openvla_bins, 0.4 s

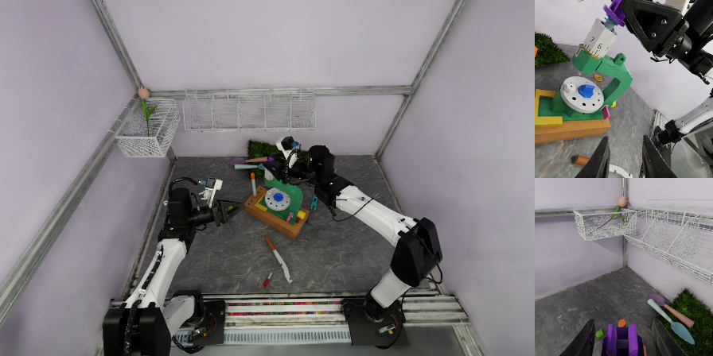R 10 -61 751, -84 -33 43, 53 -65 54, 48. L -96 93 726, 92 -21 34, 37 12 -92, 27. Camera 888, 0 -63 -78

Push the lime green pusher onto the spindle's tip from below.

128 128 128 128 128 128 136 113 139 146 103 91 140 92
